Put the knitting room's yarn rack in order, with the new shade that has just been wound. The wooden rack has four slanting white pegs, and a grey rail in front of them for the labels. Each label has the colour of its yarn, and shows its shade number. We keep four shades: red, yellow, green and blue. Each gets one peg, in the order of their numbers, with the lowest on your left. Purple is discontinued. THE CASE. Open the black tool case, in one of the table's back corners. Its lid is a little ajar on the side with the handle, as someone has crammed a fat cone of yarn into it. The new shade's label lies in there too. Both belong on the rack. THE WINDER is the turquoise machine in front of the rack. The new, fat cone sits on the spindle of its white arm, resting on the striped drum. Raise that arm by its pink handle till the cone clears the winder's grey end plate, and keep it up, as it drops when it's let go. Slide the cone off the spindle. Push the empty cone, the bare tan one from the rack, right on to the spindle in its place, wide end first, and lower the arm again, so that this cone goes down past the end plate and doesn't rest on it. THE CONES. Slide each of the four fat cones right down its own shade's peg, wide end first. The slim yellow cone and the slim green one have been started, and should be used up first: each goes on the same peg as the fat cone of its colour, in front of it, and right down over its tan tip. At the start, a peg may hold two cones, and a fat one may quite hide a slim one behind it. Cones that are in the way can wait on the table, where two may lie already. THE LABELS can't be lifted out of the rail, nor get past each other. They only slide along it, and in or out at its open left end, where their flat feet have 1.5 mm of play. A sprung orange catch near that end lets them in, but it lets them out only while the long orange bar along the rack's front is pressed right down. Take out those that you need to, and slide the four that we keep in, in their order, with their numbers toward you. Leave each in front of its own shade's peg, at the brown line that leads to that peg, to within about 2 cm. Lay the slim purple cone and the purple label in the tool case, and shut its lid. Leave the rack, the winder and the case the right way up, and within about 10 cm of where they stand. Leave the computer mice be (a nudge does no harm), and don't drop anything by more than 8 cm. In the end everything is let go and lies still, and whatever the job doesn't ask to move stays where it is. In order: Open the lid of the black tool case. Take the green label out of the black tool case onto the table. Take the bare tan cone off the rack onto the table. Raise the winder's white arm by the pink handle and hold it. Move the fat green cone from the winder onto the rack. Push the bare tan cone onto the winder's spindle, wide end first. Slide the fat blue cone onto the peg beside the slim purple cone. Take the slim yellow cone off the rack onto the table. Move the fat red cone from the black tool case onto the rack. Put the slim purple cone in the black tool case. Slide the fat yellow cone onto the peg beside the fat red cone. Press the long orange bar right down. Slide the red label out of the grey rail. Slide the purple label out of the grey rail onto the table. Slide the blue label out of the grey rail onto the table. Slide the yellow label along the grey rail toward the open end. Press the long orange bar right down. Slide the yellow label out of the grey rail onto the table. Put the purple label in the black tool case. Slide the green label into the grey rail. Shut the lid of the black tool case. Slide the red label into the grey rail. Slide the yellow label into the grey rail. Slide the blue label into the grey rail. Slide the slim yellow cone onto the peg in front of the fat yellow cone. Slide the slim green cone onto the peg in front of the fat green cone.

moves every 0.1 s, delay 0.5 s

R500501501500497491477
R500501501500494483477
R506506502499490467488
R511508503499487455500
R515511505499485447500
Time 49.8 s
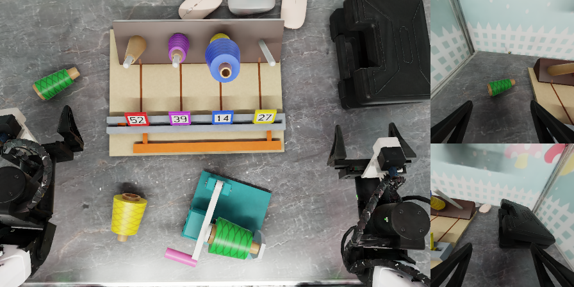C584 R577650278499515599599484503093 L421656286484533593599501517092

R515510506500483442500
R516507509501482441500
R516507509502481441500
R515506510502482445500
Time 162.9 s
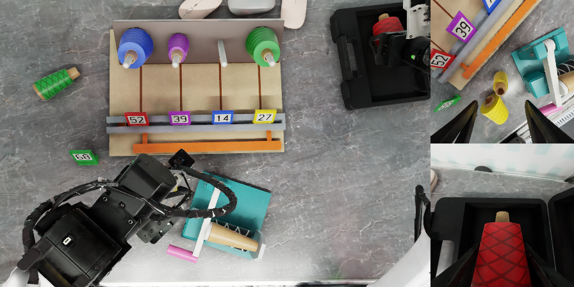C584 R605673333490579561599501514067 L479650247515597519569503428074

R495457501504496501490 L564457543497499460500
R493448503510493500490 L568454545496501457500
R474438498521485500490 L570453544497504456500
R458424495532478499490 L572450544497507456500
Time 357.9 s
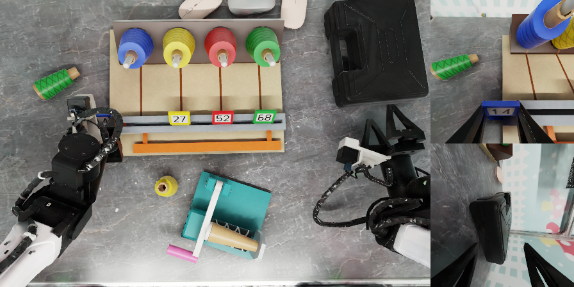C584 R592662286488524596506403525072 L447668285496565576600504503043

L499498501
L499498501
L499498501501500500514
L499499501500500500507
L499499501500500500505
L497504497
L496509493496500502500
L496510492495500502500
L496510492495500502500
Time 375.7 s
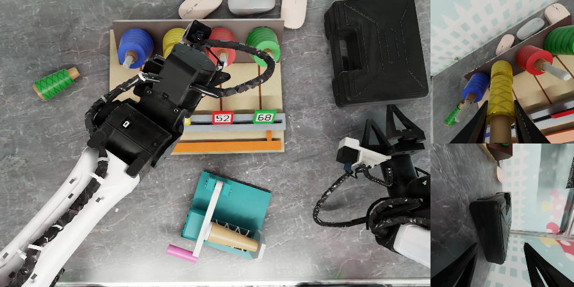C584 R592662286488524596506403525072 L487644305496575566587535465037

hold
hold
hold
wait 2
L499501499499500500540
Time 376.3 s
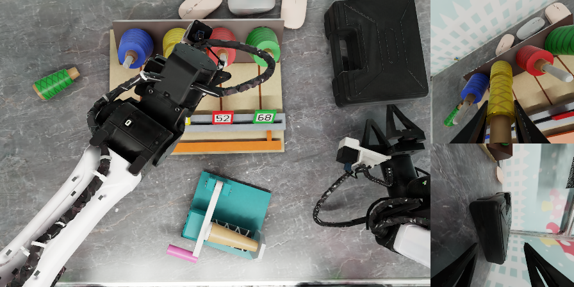C584 R592662286488524596506403525072 L487644305496575566587535465037

L499501499499500500540
L500501499500500500534
hold
hold
hold
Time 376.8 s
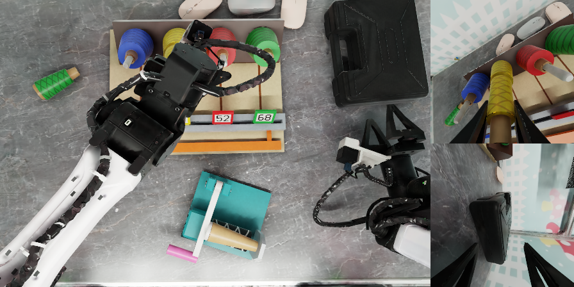C584 R592662286488524596506403525072 L487644305496575566587536465042

hold
hold
hold
L499498498500500500500
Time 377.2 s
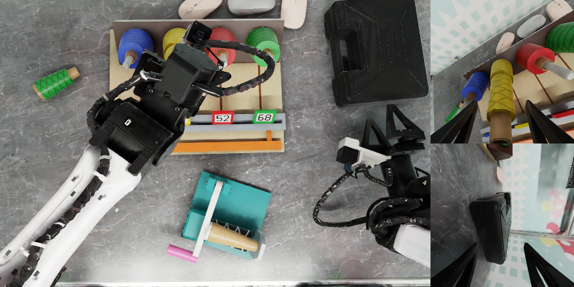C584 R592662286488524596506403525072 L487644304496575565586536465076

L498497494
L496490486498499501500
L495482478
L497470471
L499459466501500499500
L488461469500502499500
L475470474499504500500
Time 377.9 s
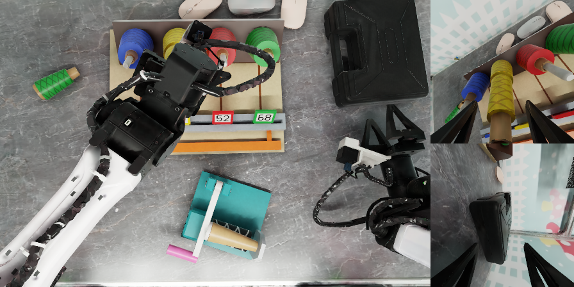C584 R592662286488524596506403525072 L487645304495576565586536465076

L449491480488509508500
L430507484478515516500
L420516491470521517500
L420519491464526516500
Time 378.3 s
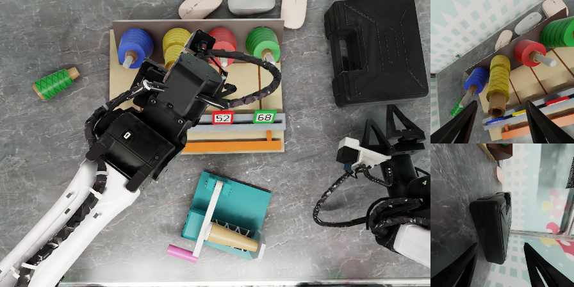C584 R592662286488524596506403525072 L488638297496576565585537463076

L430518495464530507500
L436527497463532501500
L436537497466530494500
L438538500470527488500
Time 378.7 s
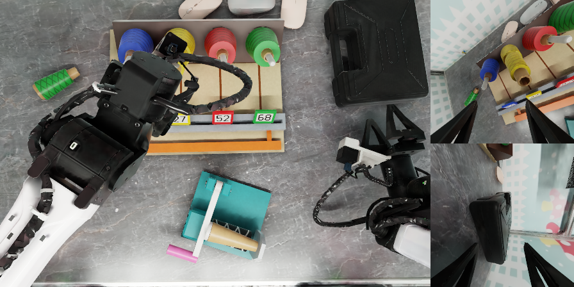C584 R592662286488524596506403525072 L472636295492582557580539455076

L443538503479521487500
L449536507487515487500
L469536502492510490500
L486534502496507492500
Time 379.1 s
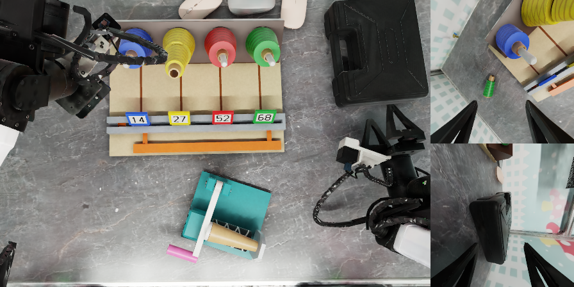C584 R592662286488524596506403525072 L440643301494595529565526429076

L504526498497505494500
L511523495496504494500
L511516494496502494500
L511511494496502494500
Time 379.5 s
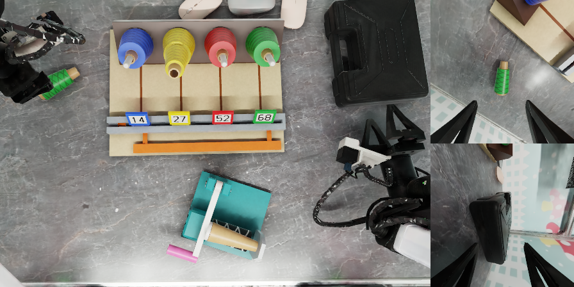C584 R592662286488524596506403525072 L415656305503599515559510420076

L511508493496502495500
L510507493496502495500
L510507493496502495500
L511507492496501495500
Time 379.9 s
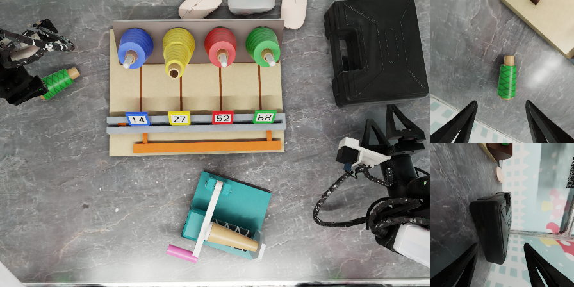C584 R592662286488524596506403525072 L414662306504599514557509418076

L509506492496501495500
L507504493496501497500
L505501496498501498500
L503500497
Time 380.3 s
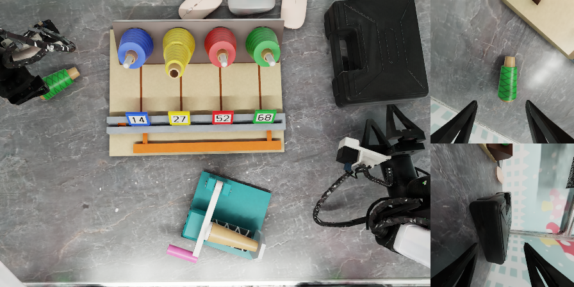C584 R592662286488524596506403525072 L414662306505599515557509418076

L501498499
L499498499
L499498499
L499498499
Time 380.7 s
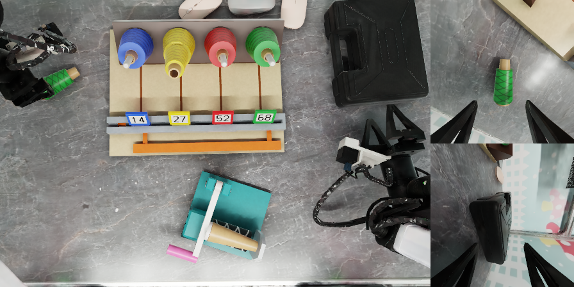C584 R592662286488524596506403525072 L416664305509599512556505418076

L499498500
L499498500
L499497500
L499497500
L499497500
L499497500
L500501503
L500504505502501500500
L502513507502502500500
L504523510503503500500
L505530510502502500500
L506534510
